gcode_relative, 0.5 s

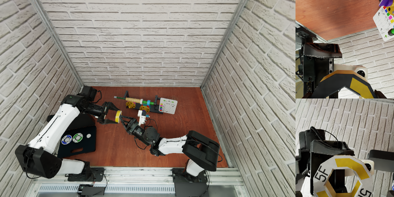R 226 82 273, 55 81 20, 24 8 -97, 93. L 243 115 281, 2 -83 -56, 97 -13 22, 66. Camera -112 -58 881, 63 0 -78, 1 -100 0

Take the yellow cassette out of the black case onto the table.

T1 G91 G1 X5.7 Y8.9 Z4.6 A0.0 B0.0 C0.0 S93.0
T2 G91 G1 X0.2 Y0.2 Z-0.3 A0.0 B0.0 C0.0 S59.1
